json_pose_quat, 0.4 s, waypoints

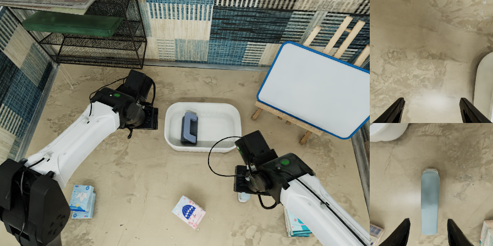R 291 -167 77, 13 0 -99, -4 -100 -1, 51. L 463 167 73, 30 1 -95, 3 -100 0, 71. Camera 145 -3 762, 42 4 -91, 8 -100 -1
{"right": {"position": [0.291, -0.167, 0.077], "rotation": [0.003, -0.998, 0.020, -0.067], "gripper": 0.051}, "left": {"position": [0.463, 0.167, 0.073], "rotation": [0.001, -0.988, -0.017, -0.152], "gripper": 0.071}}

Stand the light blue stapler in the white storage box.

{"right": {"position": [0.295, -0.167, 0.060], "rotation": [0.003, -0.998, 0.018, -0.066], "gripper": 0.050}, "left": {"position": [0.462, 0.168, 0.073], "rotation": [0.002, -0.989, -0.017, -0.149], "gripper": 0.072}}
